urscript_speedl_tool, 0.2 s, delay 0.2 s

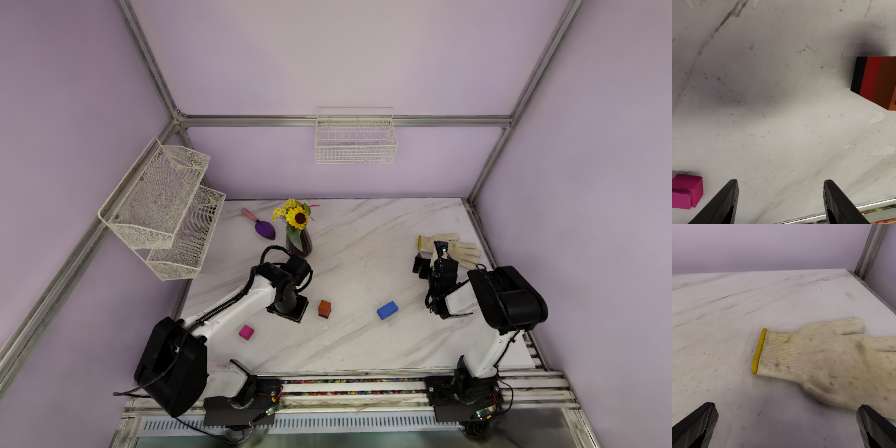R 353 831 536, 18 35 92, 98 -5 -17, 93. L -129 803 322, 2 100 9, 94 2 -34, 55. Camera 890, 1 77 64, 100 -1 0

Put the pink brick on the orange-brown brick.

speedl(in_tool([0.000, 0.000, 0.000, 0.00, 0.00, 0.00]), a=5) # right
rq_move(0) # right
speedl(in_tool([-0.153, -0.169, 0.043, -0.03, 0.04, 0.09]), a=5) # left
rq_move(100) # left
